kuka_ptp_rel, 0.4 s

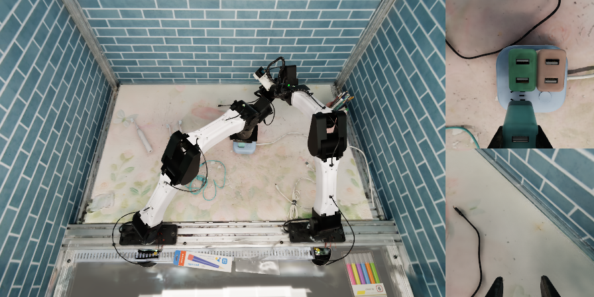R joints 9 134 109 -17 -26 -32, 597 -135 113, 59 53 -61, 74 -66 14, 33. L joints -48 132 122 -68 -11 -42, 352 -46 105, 28 -2 -96, -9 -100 0, 26. Camera -157 50 930, 49 -2 -87, -2 -100 1

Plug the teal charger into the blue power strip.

R: GRIP(32.0)
L: PTP_REL {A1 0.15, A2 1.10, A3 0.93, A4 0.54, A5 -0.68, A6 0.43}
L: GRIP(0.0)
